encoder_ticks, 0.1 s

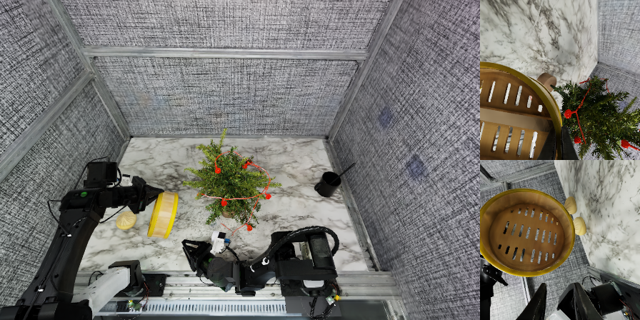R joints 91 103 33 61 37 112, 95 121 128, 58 80 -13, -30 6 -95, 27. L joints 5 57 57 -56 40 -60, 240 216 231, 49 -61 -63, 56 -34 76, 7. Camera -138 -51 860, 64 -1 -77, -1 -100 1
3079,3217,2421,2740,2466,3317,27,2103,2692,2698,1410,2502,1363,7

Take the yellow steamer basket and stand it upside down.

3165,3081,2390,2490,2550,3331,28,2066,2721,2691,1448,2437,1451,0
